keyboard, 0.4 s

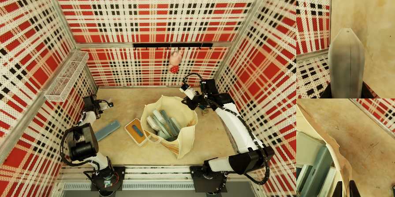R 222 593 464, -47 72 51, 67 -8 74, 9. L -374 745 556, -9 62 78, 15 78 -61, 29. Camera 886, 0 77 63, 100 1 0

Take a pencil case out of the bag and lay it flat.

R> x9 L> a3 f2 w1 x29
